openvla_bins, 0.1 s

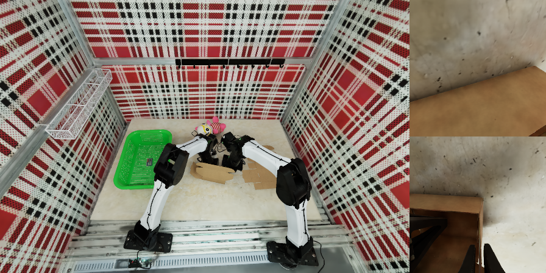R 123 182 888, -16 64 75, 96 27 -2, 8. L 49 210 932, 33 81 49, 91 -13 -39, 0. Camera 855, 2 -66 -75

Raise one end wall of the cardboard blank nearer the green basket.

128 128 128 128 128 128 76 128 128 128 128 128 128 0
